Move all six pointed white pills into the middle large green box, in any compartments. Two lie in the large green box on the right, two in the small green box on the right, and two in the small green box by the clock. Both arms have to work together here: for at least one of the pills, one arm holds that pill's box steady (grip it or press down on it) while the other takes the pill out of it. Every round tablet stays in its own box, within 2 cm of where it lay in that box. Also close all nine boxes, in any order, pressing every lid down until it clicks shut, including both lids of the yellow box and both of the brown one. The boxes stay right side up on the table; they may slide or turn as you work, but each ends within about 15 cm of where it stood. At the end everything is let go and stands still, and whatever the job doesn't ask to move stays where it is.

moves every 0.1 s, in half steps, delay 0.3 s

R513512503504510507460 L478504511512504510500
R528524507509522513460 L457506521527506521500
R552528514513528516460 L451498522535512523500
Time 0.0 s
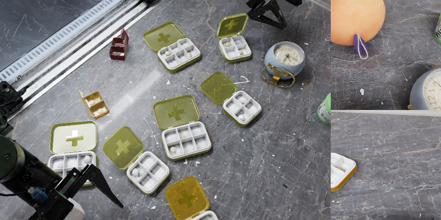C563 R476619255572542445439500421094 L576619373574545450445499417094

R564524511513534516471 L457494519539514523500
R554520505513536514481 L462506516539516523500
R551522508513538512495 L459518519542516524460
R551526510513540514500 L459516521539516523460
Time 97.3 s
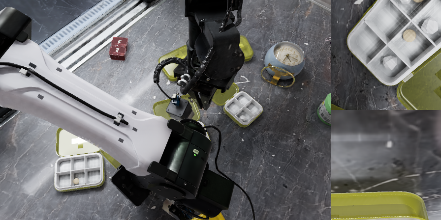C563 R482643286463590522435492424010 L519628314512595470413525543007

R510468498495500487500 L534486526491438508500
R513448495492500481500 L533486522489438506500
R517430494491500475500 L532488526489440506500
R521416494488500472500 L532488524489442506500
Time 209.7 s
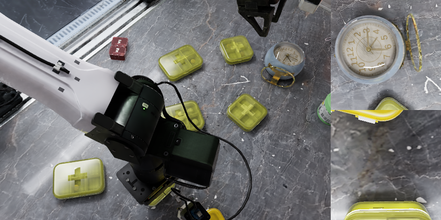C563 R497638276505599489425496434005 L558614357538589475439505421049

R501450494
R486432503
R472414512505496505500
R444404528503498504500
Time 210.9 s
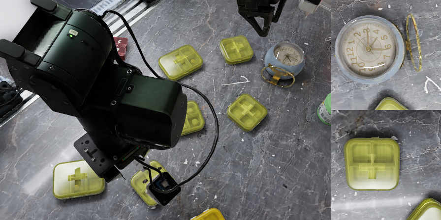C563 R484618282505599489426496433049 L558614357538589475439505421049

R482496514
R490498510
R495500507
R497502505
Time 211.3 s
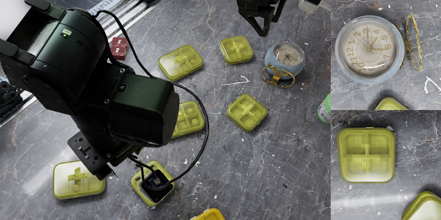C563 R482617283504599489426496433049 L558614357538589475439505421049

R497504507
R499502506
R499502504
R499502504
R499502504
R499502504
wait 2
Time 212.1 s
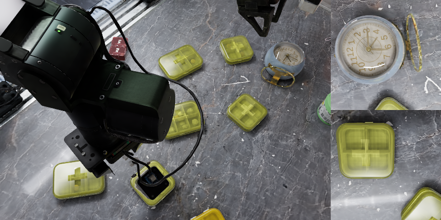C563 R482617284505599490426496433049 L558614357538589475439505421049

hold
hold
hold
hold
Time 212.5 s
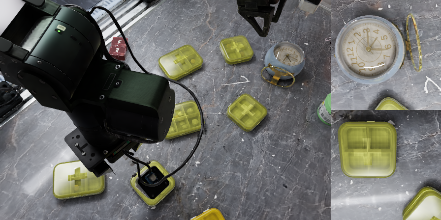C563 R482617284505599491426497433049 L558614357538589475439505421049

hold
hold
hold
hold
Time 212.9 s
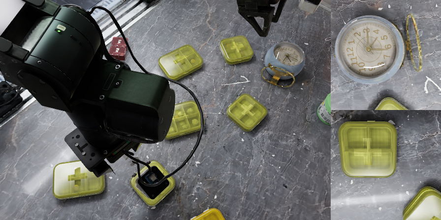C563 R482617284505599491426497433049 L558614357538589475439505421049

hold
hold
hold
hold
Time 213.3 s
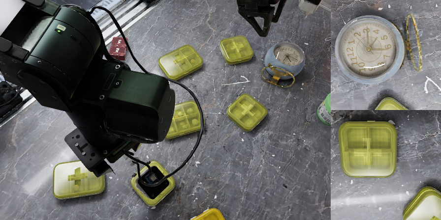C563 R482617284505599491426497433049 L558614357538589475439505421049

done
